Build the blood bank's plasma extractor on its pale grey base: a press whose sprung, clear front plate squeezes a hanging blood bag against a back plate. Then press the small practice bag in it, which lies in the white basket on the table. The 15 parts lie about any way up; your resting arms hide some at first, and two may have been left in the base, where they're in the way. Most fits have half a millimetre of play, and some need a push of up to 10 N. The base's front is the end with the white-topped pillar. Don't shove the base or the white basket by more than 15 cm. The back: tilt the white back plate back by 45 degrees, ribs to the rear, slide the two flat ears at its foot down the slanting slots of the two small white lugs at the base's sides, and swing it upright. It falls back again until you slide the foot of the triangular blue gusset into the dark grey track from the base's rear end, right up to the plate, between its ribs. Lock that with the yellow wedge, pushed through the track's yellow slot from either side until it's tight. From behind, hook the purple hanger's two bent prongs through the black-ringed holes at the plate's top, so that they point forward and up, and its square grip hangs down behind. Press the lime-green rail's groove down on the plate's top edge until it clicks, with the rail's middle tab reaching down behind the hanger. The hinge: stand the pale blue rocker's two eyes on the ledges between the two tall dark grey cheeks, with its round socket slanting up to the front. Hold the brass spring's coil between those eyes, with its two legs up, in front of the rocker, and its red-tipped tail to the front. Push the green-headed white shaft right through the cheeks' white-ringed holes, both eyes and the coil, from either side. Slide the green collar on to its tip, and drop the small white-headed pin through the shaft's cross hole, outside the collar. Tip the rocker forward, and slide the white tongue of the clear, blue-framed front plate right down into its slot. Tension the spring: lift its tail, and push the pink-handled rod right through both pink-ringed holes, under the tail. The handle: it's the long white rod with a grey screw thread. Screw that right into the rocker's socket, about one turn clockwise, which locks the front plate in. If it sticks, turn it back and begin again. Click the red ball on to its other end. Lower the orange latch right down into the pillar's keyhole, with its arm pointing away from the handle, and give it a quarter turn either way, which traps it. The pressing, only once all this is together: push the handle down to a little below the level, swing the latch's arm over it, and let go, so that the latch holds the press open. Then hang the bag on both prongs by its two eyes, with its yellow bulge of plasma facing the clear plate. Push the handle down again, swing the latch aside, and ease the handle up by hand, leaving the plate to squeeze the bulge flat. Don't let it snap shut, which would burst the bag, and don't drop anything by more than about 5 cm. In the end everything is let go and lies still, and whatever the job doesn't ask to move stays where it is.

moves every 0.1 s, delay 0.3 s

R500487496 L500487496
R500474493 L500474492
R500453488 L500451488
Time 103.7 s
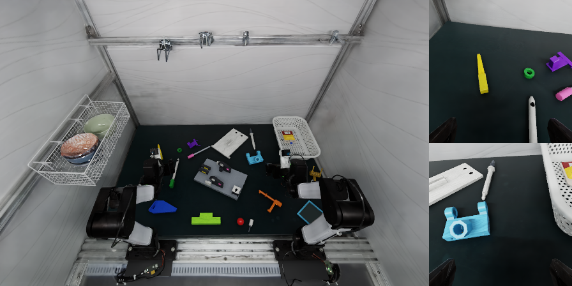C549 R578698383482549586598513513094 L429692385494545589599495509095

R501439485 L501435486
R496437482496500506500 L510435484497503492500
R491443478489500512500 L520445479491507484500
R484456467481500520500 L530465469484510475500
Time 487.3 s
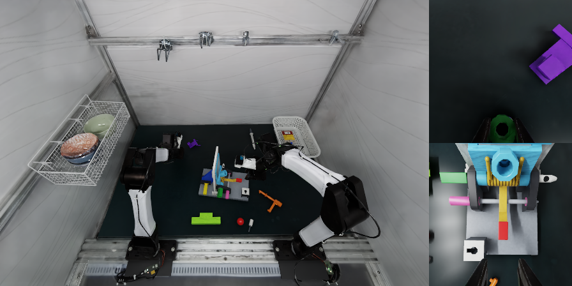C549 R535682356452587508515499599028 L447712416516577561597499476025

L561459524512503498490
L558477523511502498490
L546494521510501498490
L537501520510499498490
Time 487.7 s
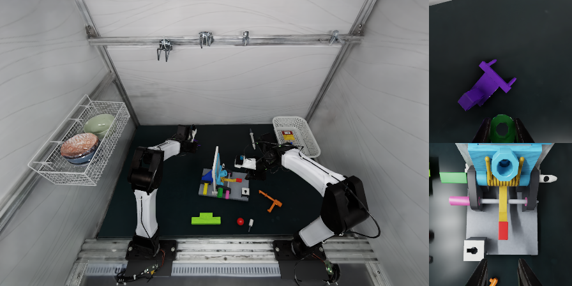C549 R535682356452587508515499599028 L470701418523577559594499466025

L522494523512498497490
L515485528515497495490
L506474532516496495490
L502469532516496495490
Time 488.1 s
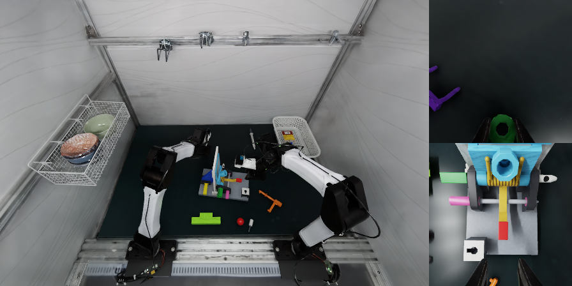C549 R535682356452587508515499599028 L487709415525580555591500459025

L501468529515497495490
L501469528514497495490
L501470526513497495490
L501470525513497495490
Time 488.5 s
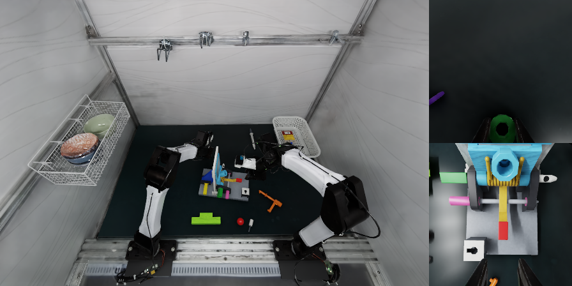C549 R535682356452587508515499599028 L489712415525579556592500460025

L501472524512497496490
L501474521510498496490
L500478517508499497490
L499486510505499498490
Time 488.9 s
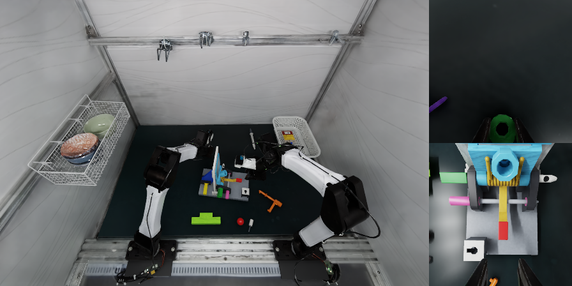C549 R535682356452587508515499599028 L489710417525577559592500460025

L499493503
L501496500
L501497499
L501498499
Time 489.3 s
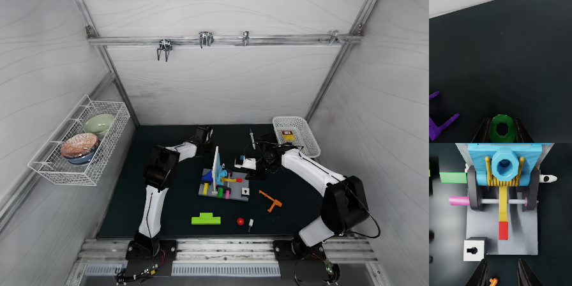C549 R535682356452587508515499599028 L489705422526571565593500462025

L501498498
L501498499
L501498499
L501498499
L501498499
L501498499
L501498499
L501498499
L501498499
L500498499
hold
L500503500502500500490
L501508499
L500512499503500500490
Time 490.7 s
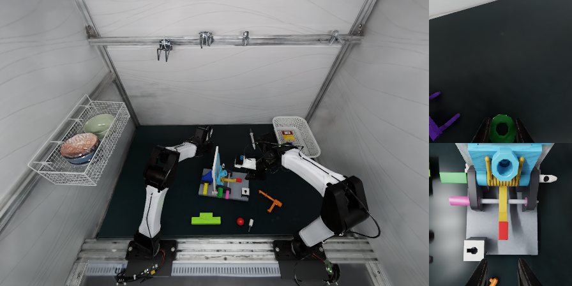C549 R535682356452587508515499599028 L489705422526571565593500462025

L499515499
L499516500503500500490
L499514500
L499517500
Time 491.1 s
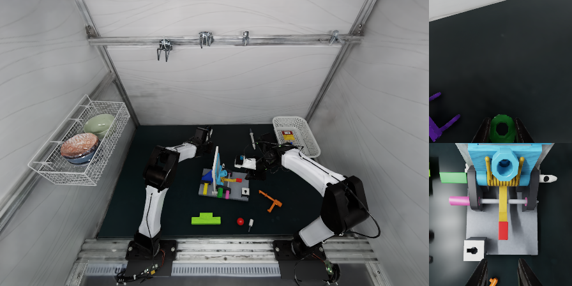C549 R535682356452587508515499599028 L489705422527570566593500462025

L498519499
L499520499
L498522497
L498522497
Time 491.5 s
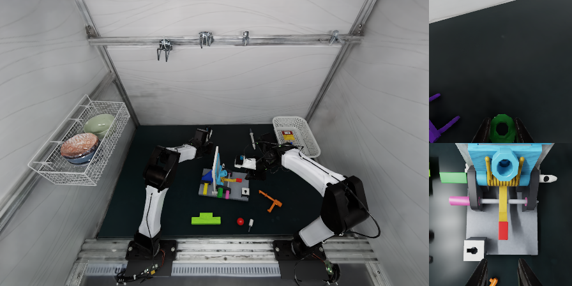C549 R535682356452587508515499599028 L489706423527568569593500463025

L497523496497500502490
L498523496497500502490
L498523496497500502490
L498522496497500502490
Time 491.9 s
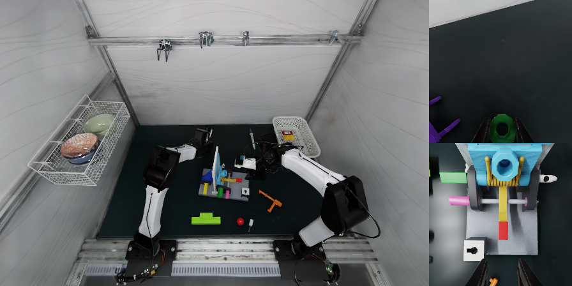C549 R535682356452587508515499599028 L489705424528566570593500463025

L497520496497500502490
L499512498
L500503500
L501498501
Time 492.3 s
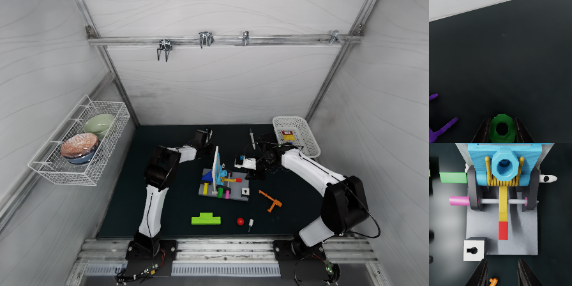C549 R535682356452587508515499599028 L489709423527568569593501463025

L501497502
L500498501
L500498501
L500498501
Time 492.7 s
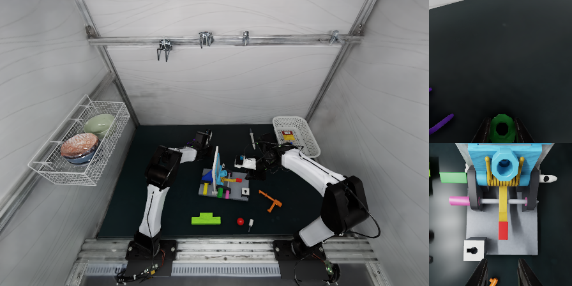C549 R535682356452587508515499599028 L489711422526569568593501463025

hold
L501498501
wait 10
L499502499
L499504499
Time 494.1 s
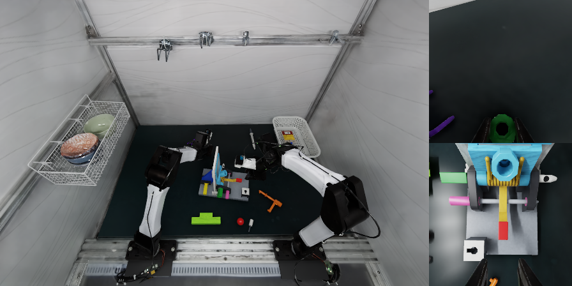C549 R535682356452587508515499599028 L489711423526568568593501463025

L500506499
L500507499
L500509499
L499510499
L500511499
L500511499
L500509499
L499508498
L499506498
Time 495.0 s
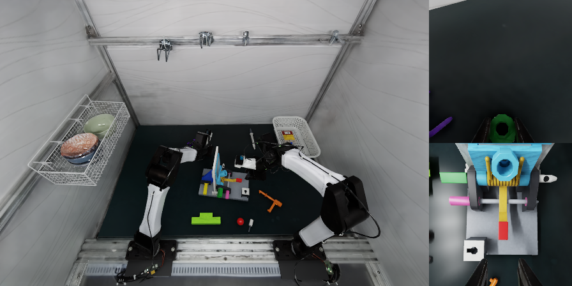C549 R535682356452587508515499599028 L489712423526568568593501463025

L499506498
L499506498
L499506498
L499507497
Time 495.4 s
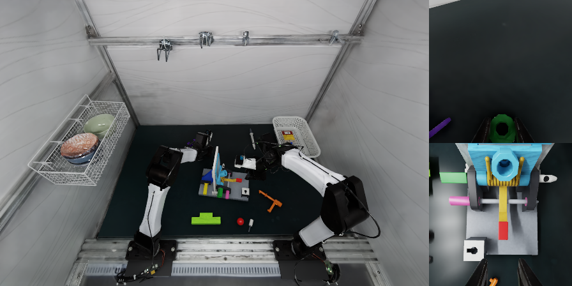C549 R535682356452587508515499599028 L489713423526568568593501463025

L499507497
L499506497
L499505497
L499505497
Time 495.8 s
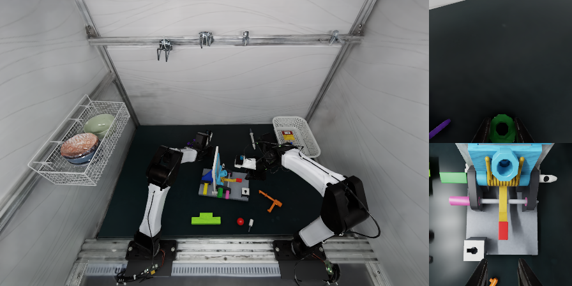C549 R535682356452587508515499599028 L489713423527568569593501463025

L499505497
L499505497
L499505497
L499505497
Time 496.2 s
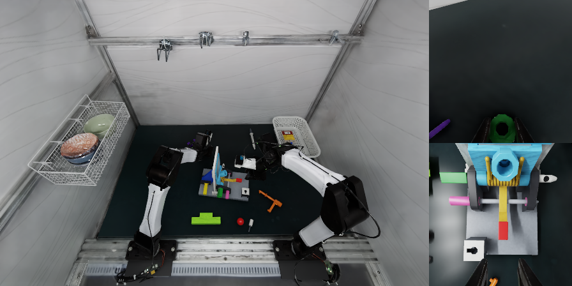C549 R535682356452587508515499599028 L489713423527567569593501463025

L499505497
L500500500500500500490
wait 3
L500499500500500500520
L500498500500500500520
L500498500500500500517
L500498499
L500498499
L500498499
L498492493
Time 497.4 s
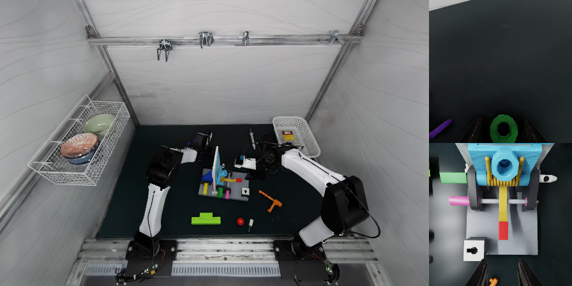C549 R535682356452587508515499599028 L489713423526567570593502463043

L496487487
L493481481
L492475478
L493469480
L495463483
L498463493505500498500
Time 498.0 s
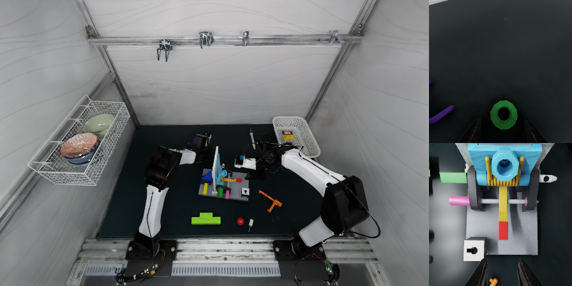C549 R535682356452587508515499599028 L487713419526568568593502463043

L502464502507500498500
L504466508508500497500
L504469508508500497500
L505469508508501497500
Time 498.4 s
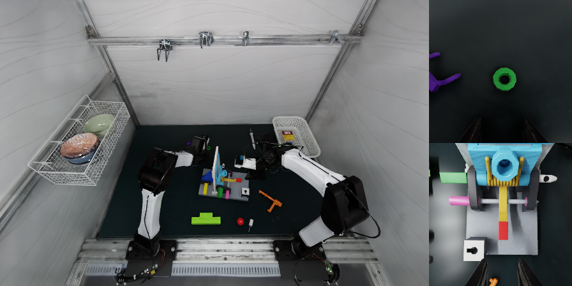C549 R535682356452587508515499599028 L484712412524572565593502463043

L505468509508500497500
L505470510508500497500
L504477508506500498500
L503488507504500499500
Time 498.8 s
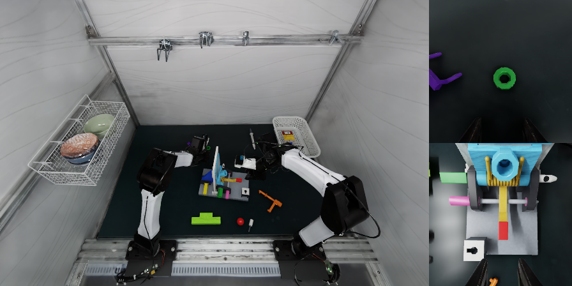C549 R535682356452587508515499599028 L484710411525572565593502463043

L502495505
L501496504
L501497504
L501498503
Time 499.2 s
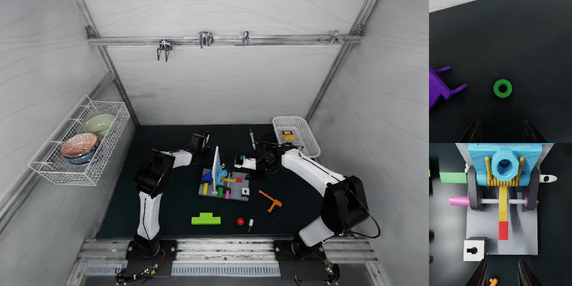C549 R535682356452587508515499599028 L485704413526568568593501463043

hold
L500502500
L499503499
L499504499
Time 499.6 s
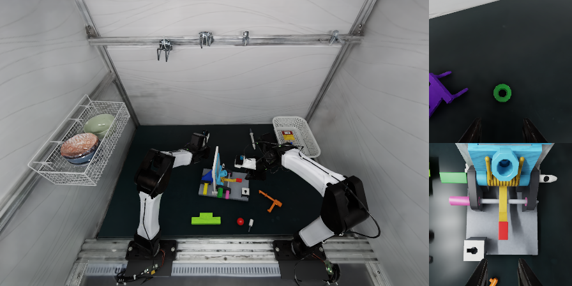C549 R535682356452587508515499599028 L485703414527567569593501463043

L499503499
L499503499
L499503499
L499503499
L499503499
L499503499
L499503499
L499503499
R498494512501502502518 L495493490499500499500
R497489523503505503518 L490483481
R487493546506510507509 L480466469498498495500
R476499562508513511500 L474447463498496492500
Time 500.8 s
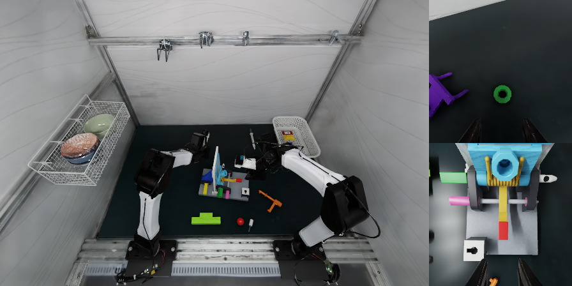C549 R535682356452587508515499599033 L485703414526567570593502463043

R467509571508515514500 L468438461498494488500
R462512575509516516500 L463443460496492486500
R457510577511517519500 L462455455492491484500
R453508578512516522500 L463464451489491482500
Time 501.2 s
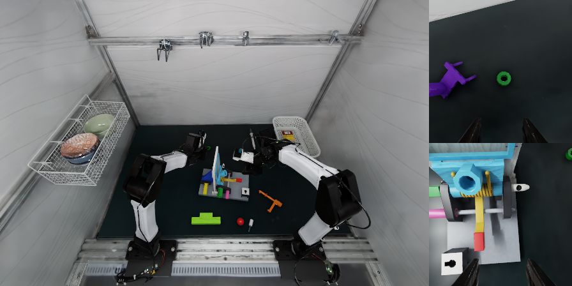C549 R532683367449585515523496597046 L480692405527566570593499465043

R449508576513516524500 L466469446488491481500
R445509573513515526500 L468469443488491479500
R444510567513513527500 L472472438488491478500
R444510564512512528500 L474475436487491477500
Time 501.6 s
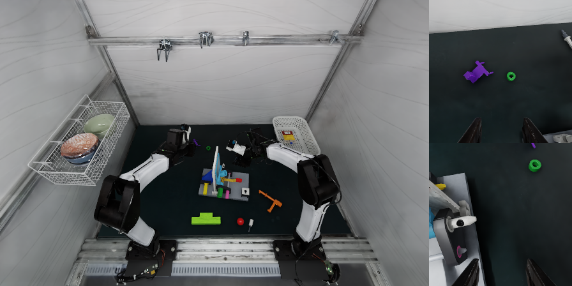C549 R523693388443577529540495591046 L467672395530561573595485474043

R450508554511510525500 L479481432487492476500
R455504545511508522500 L483485431487492476500
R464498533509505517500 L490493435487493477500
R471494526509503513500 L495497442487494479500
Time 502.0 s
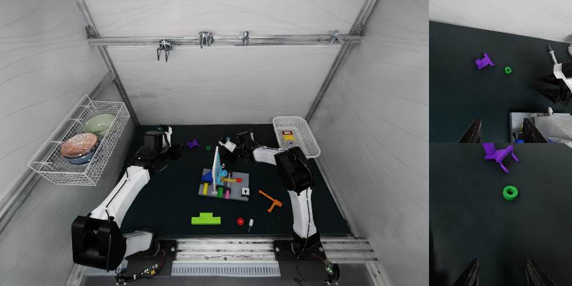C549 R509705406434563542553499585046 L455657379533558575593465486043

R481490519507502509500 L500504455488497482500
R488489513506501506500 L502509464488498485500
R491491509505501504500 L504512476490499490500
R492493507505501503500 L505511485492500493500
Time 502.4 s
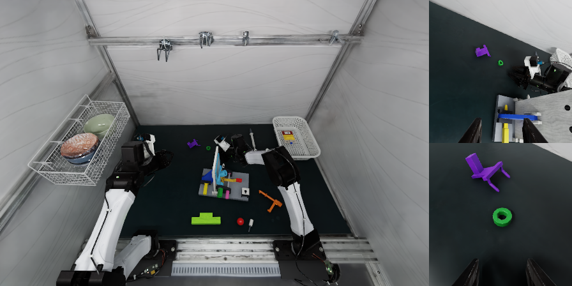C549 R501710413429553547557503582046 L449650363536554576586449495043

R493494506504500503500 L504510491494501495500
R493494506504500503500 L503509493495501496500
R494496505503500502500 L503508494496501497500
R496498503 L502508495496500497500
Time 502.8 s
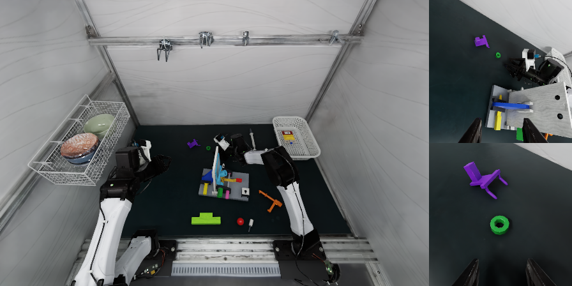C549 R499709415428549549558502582046 L448649356539555574581441501043

R498499501 L502506496497500497500
L501503497
hold
hold
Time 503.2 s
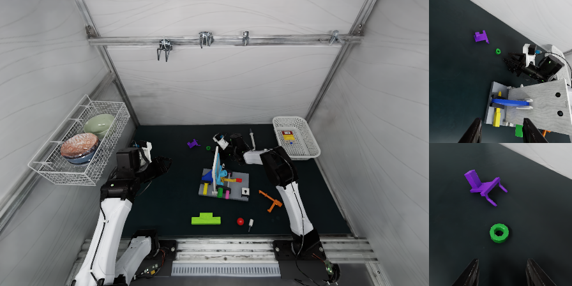C549 R498708417427547550558501582046 L449651355541556572580440502043

hold
hold
hold
R491506505
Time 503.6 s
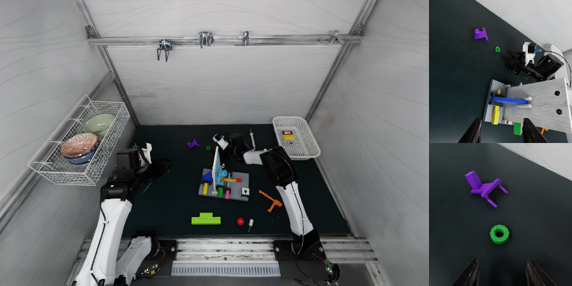C549 R497707417427546551557501582046 L449652354542557571579438503043

R483510508
R481512508
R483515505
R488514505
R491512507
R494511505498502499500
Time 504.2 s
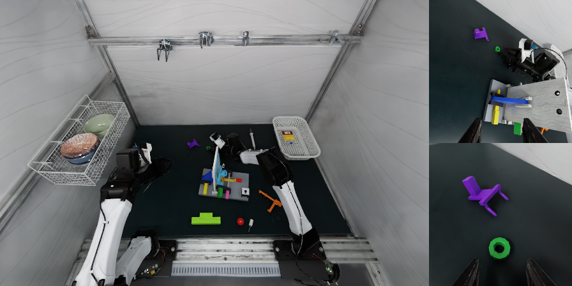C549 R493708420427544551557500582046 L449652354542557571579438503043

R495510503498501499500
R495510502497501499500
R494509503
R495509502
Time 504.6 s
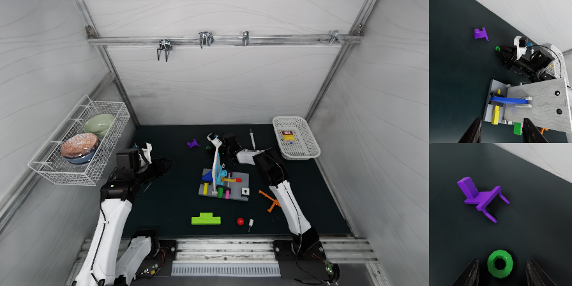C549 R489711422427544552557500582046 L449652354542557571579438503043

R495509502
R497510500498500498500
R498509499498500498500
R501509498497500498500
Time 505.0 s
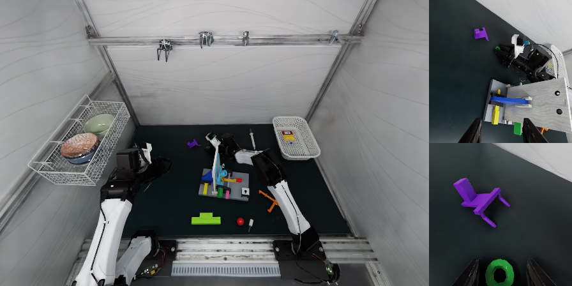C549 R486712424427544552558500582046 L449652354542557571579438503043

R501509497497500498500
R501509497497500498500
R501509497497500498500
R501509497497500498500
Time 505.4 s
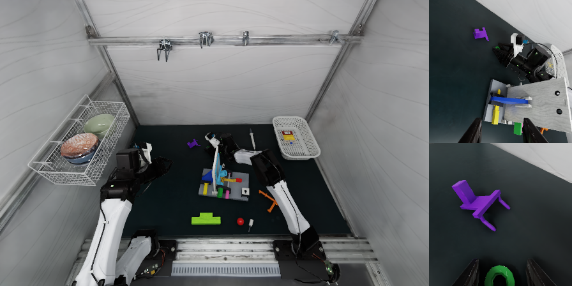C549 R485712425426543552558500582046 L449652354542557571579438503043

R501509497498500498500
R501509497
R501508497
R501508497
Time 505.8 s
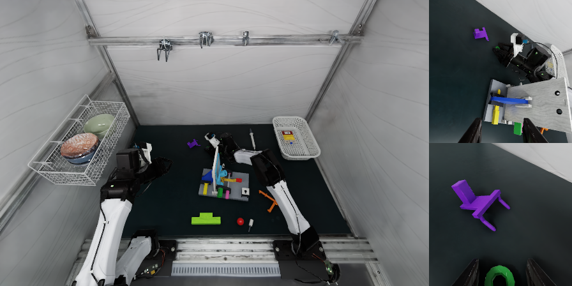C549 R485712425427544552558500582046 L449652354542557571579438503043

R501508497
R501508497
R501508497
R501508497
R501508497
R501507497
R501507497
R502507495
R502506493
R503506492
R503507491497500498500
R503506492497500498500
R503506492496500498500
R502506492495500497500
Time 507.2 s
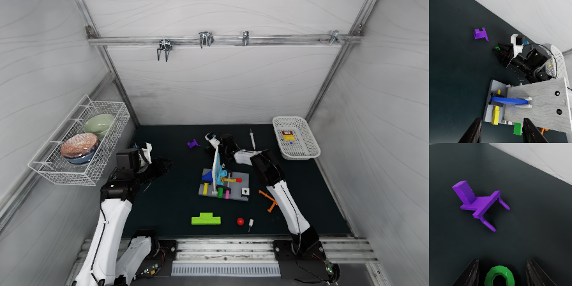C549 R485712425426542553558499582046 L449652354542557571579438503043

R502506492495500497500
R502506492495500497500
R503506492495500497500
R502506492495500497500
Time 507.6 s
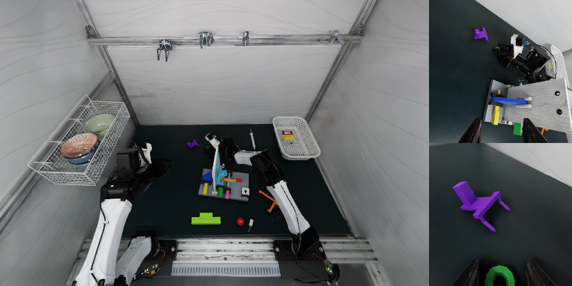C549 R485712425426541553558498582046 L449652354542557571579438503043

R502506492495500497500
R503506492495500497460
R503506492495500497460
R506506495496501497475
R508506496496501497476
R508506497496501497476
R507506497496501497490
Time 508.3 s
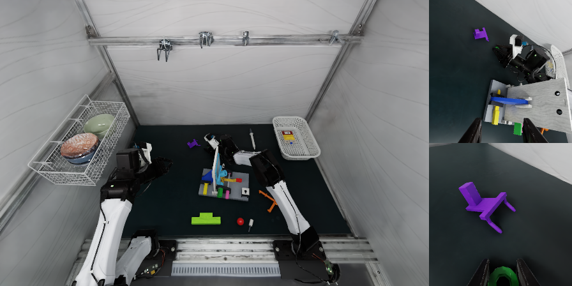C549 R484712423425541552557499582025 L449652354542557571579438503043

R507506497496501497490
R507506497496501497490
R507506497496501497490
R507506497496501497490
R507506497496501497490
R507506497496501497490
R507506497496501497490
R507496497496501497490
R507486497496501497490
R511473495488500497490
R513459495481499497490
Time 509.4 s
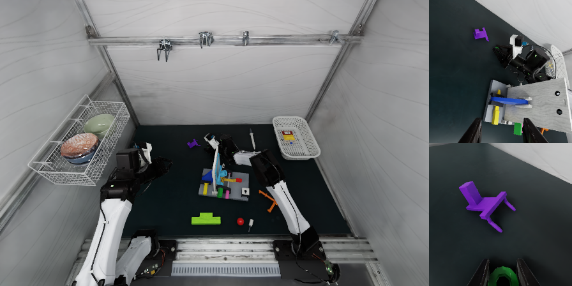C549 R484712423425541552557499582025 L449652354542557571579438503043

R518459492473499498490
R520460489467499501490
R525461485464501504490
R526461481463502505490
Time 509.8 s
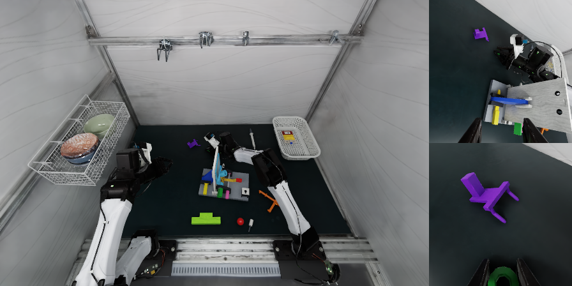C549 R486712421428551547557505582025 L449652354542557571579438503043

R524462477463503507490
R520463474463503508490
R519468471463504508490
R519473469462506508490
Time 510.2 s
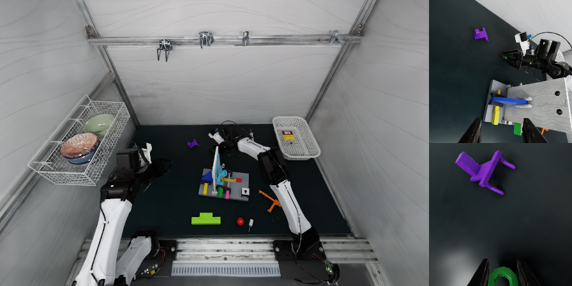C549 R494710415432570523560536571025 L449652354542557571579438503043

R520474467461507508490
R518471469462509509490
R515468472464510510490
R513467474465511510490
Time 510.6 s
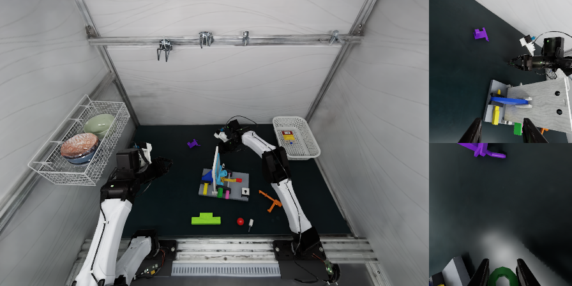C549 R501706404431573498563561548025 L449652354542557571579438503043

R507470478471510510490
R502474481475510510490
R497479485484507509490
R495478491492506509490
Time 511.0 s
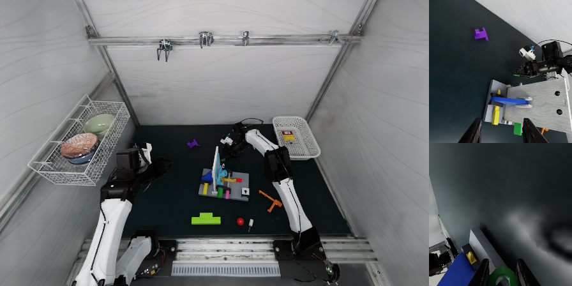C549 R506705394429568479565574517025 L449652354542557571579438503043

R493469503501504510490
R492461513507503511490
R491456519511503511490
R492456519512502511490
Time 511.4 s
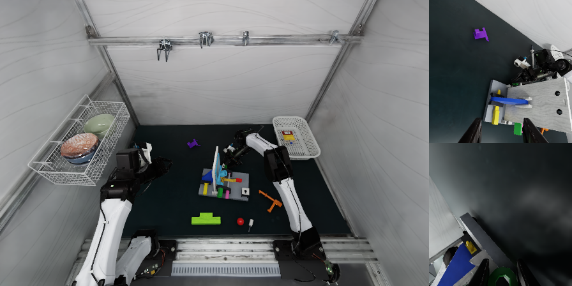C549 R509710383428560465566574488025 L449652354542557571579438503043

R492456519512502511490
R492457518512502511490
R493461516511502510490
R495471512508501507490
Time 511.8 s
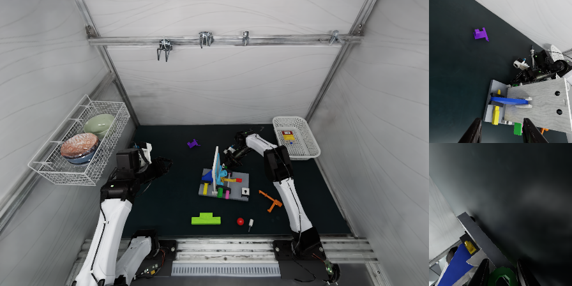C549 R508710383427558465566574486025 L449652354542557571579438503043

R498487507504501504490
R501500503
R502506501
R502506499
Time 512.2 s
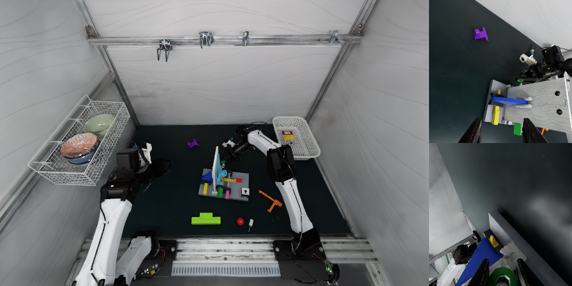C549 R506699387421555472559581494025 L449652354542557571579438503043

R502506498
R502506498
R501504498
R501504499
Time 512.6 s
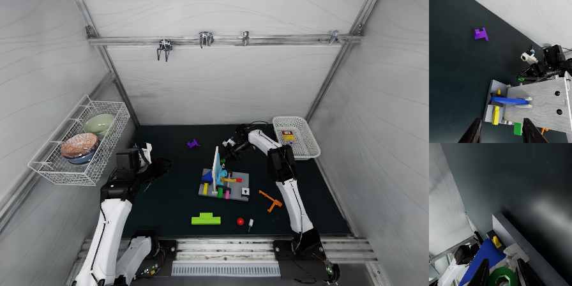C549 R506698388421554473558581494025 L449652354542557571579438503043

R501504499
R500503500
R500502500
R500502500
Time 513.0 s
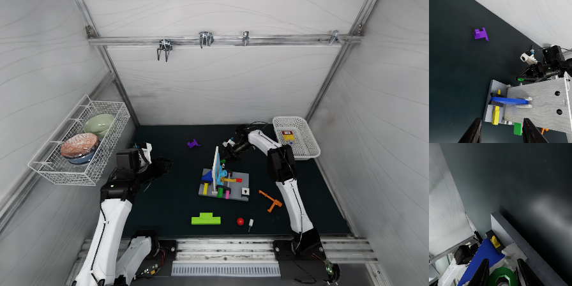C549 R506699387421554472558581494025 L449652354542557571579438503043

R500502500
R500502500
R500502500
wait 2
R502502499496499500490
R505502498493499500490
R504502496493499500490
R504503492494499501490
R501501491496499501490
R499500492497499502490
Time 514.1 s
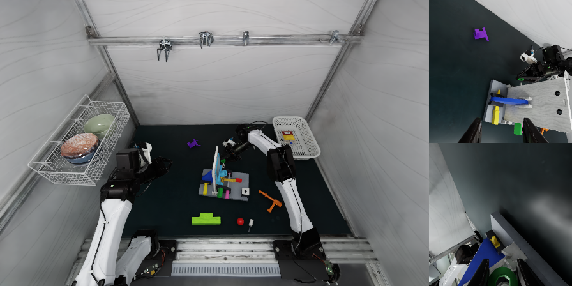C549 R506699388421554472558581493025 L449652354542557571579438503043

R499498495
R498495497
R498494497
R498494497
